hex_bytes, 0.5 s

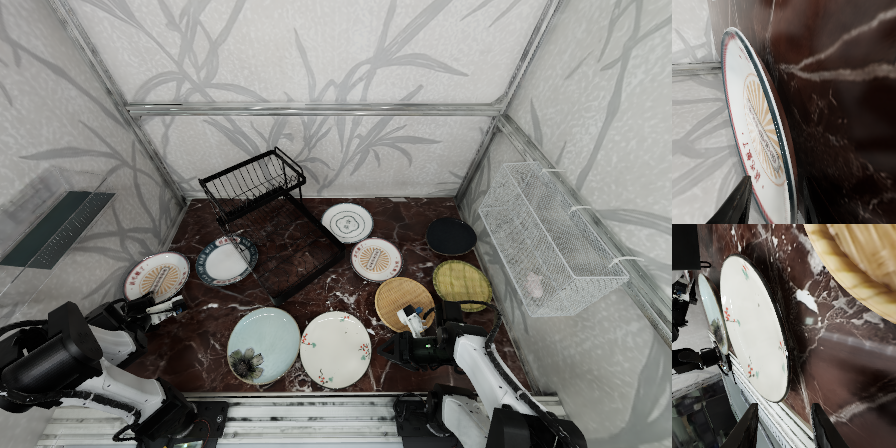R 130 742 183, -78 62 10, 61 79 -10, 38. L -557 770 339, -23 51 83, 14 86 -49, 36. Camera 795, 0 77 64, 100 0 0

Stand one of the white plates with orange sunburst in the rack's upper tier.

8008008008008008009BE80580F8007FD7F97EFFFF
